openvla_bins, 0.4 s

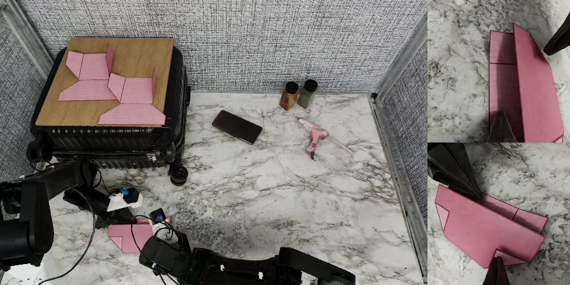R -146 270 813, -48 -3 88, 84 -31 45, 0. L -233 222 865, 68 53 50, -2 69 -72, 0. Camera 862, -1 -53 -85

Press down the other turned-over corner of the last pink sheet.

126 133 139 130 127 129 0 128 128 128 128 128 128 0
